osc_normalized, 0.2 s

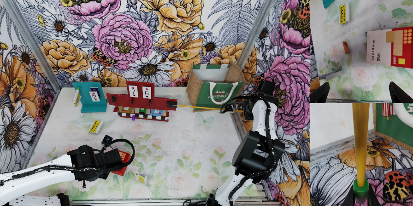R 406 -531 180, 46 -27 -85, 86 -11 50, 17. L 172 184 155, 53 26 -81, -26 -86 -44, 92. Camera -135 -58 885, 65 -1 -76, -1 -100 1

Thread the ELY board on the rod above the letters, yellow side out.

[0.000, 0.000, 0.000, 0.000, 0.000, 0.000, 0.92, -0.113, -0.177, -0.015, -0.186, -0.120, -0.096, -0.97]
